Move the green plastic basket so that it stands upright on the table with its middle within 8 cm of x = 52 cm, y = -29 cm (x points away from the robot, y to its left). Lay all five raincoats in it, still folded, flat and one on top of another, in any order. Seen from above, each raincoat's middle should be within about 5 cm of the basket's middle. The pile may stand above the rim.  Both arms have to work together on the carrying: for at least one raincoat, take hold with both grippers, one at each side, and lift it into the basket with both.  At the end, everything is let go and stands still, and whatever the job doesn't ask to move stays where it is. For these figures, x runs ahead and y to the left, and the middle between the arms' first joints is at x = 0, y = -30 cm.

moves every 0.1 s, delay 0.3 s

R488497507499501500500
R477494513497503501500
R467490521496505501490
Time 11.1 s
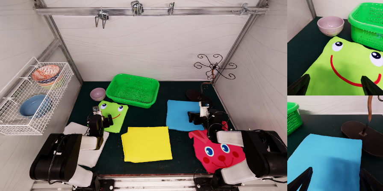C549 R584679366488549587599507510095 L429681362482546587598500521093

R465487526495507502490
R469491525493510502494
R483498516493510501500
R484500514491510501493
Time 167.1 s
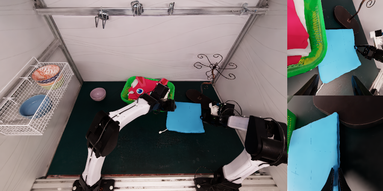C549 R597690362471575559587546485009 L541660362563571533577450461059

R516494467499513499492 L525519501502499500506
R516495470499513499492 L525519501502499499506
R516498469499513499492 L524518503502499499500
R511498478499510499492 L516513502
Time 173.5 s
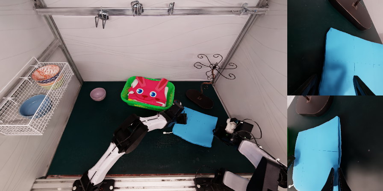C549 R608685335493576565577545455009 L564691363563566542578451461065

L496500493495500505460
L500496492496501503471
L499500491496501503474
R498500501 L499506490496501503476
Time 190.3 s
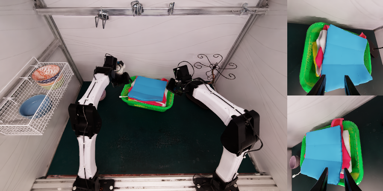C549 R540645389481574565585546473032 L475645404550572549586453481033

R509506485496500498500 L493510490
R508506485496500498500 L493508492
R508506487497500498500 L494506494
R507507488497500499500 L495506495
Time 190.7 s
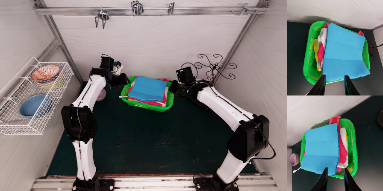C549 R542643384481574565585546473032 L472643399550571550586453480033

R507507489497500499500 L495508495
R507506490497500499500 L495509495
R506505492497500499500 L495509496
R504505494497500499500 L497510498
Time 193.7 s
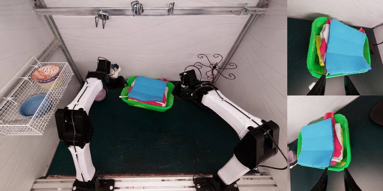C549 R545644377482576562585544471032 L469643395550570550586453480033

R500498500
R500498500
R500498501
hold
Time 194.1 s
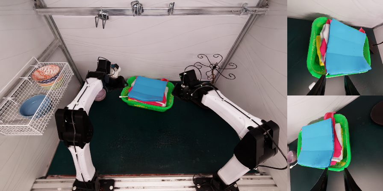C549 R545644377482576562585544471032 L469643395550570550586453480033

hold
hold
hold
hold
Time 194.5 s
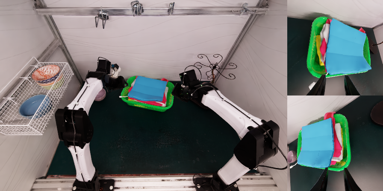C549 R545644377482576562585544471032 L469643395550571550586453480033

done
